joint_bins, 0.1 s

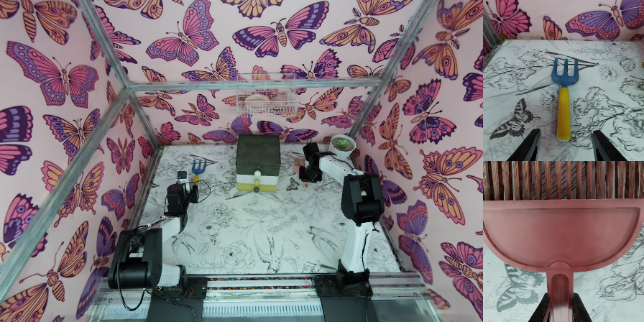R joints 8 121 91 -47 5 16, 453 -259 48, 24 -4 -97, -17 -99 0, 21. L joints 1 83 26 31 1 1, 392 308 114, 90 0 -43, 0 -100 0, 47. Camera -105 61 898, 63 0 -78, -1 -100 -2

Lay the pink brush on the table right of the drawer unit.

128 129 127 129 128 128 0 128 128 128 128 128 128 132
